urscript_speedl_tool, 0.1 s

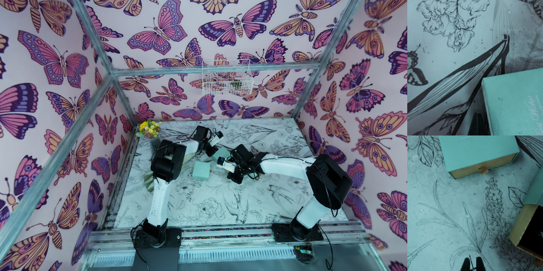R 113 805 410, -43 89 16, 41 4 91, 9. L 58 838 611, 60 72 34, 49 0 -87, 0. Camera 872, -2 76 65, 100 2 0

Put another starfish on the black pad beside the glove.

speedl(in_tool([0.044, 0.196, 0.023, -0.49, 0.03, 0.82]), a=5) # right
rq_move(245) # right
speedl(in_tool([0.000, 0.000, 0.000, 0.00, 0.00, 0.00]), a=5) # left
rq_move(255) # left
